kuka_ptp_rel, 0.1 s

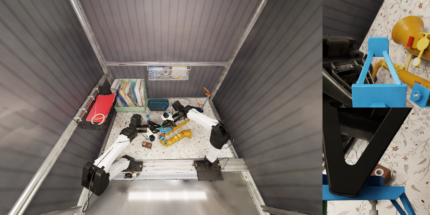R joints 34 103 85 -49 -61 -58, 240 36 223, -35 82 -44, 93 35 -9, 12. L joints -22 58 41 -17 53 96, 207 73 242, 16 -93 -32, -45 22 -86, 31. Camera -125 54 897, 63 0 -77, -1 -100 -1

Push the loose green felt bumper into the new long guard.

R: PTP_REL {A1 0.11, A2 0.00, A3 0.17, A4 -0.01, A5 0.03, A6 0.17}
R: GRIP(0.0)
L: GRIP(0.0)
